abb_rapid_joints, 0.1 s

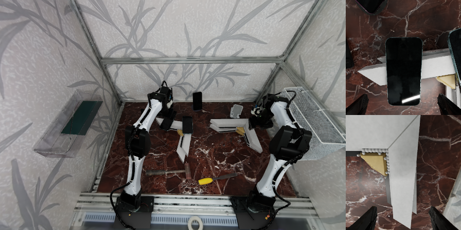R joints -16 122 111 -79 0 -16, 400 -420 124, 1 -1 -100, 0 -100 1, 67. L joints -18 131 129 -71 0 4, 482 148 147, 25 -9 -96, -37 -93 -1, 91. Camera -89 80 892, 62 3 -79, 1 -100 -3
T_ROB_R: MoveAbsJ [-15.8,121.9,111.3,-78.6,-0.1,-16.3], vmax, fine, tool0;
T_ROB_R: g_MoveTo 67.0;
T_ROB_L: MoveAbsJ [-18.1,130.5,128.8,-71.0,0.3,3.7], vmax, fine, tool0;
T_ROB_L: g_MoveTo 91.4;

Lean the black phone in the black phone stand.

T_ROB_R: MoveAbsJ [-15.8,122.0,111.3,-79.6,-0.1,-16.3], vmax, fine, tool0;
T_ROB_R: g_MoveTo 66.4;
T_ROB_L: MoveAbsJ [-18.1,130.6,128.9,-71.1,0.3,3.8], vmax, fine, tool0;
